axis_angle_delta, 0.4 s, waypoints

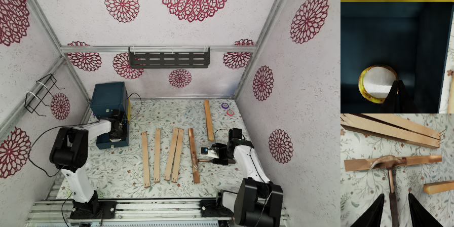R 229 -282 96, 26 39 -88, 97 -11 23, 50. L 400 247 31, 30 5 -95, 13 -99 -1, 2. Camera -111 -55 872, 64 -1 -77, -1 -100 0

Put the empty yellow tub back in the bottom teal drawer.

right position: 0.0 0.0 0.0; rotation: -0.07 0.52 -0.85 1.1; gripper: 5.0
left position: 0.4 0.1 -0.1; rotation: -0.33 -0.75 -0.57 0.7; gripper: 0.0
